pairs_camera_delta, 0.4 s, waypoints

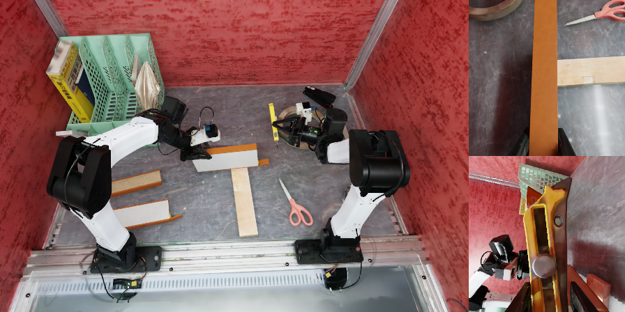R 143 -97 875, -93 -25 28, 17 39 90, 34. L -87 -9 862, 67 35 65, 6 85 -52, 22. Camera 848, 1 -53 -85

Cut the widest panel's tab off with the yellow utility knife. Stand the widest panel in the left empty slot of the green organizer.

R: rotation rx=+0.0 ry=-0.1 rz=-0.1 grip=-34 | L: position x=-2 y=+10 z=+6 rotation rx=-1.5 ry=-0.4 rz=+0.2 grip=-22
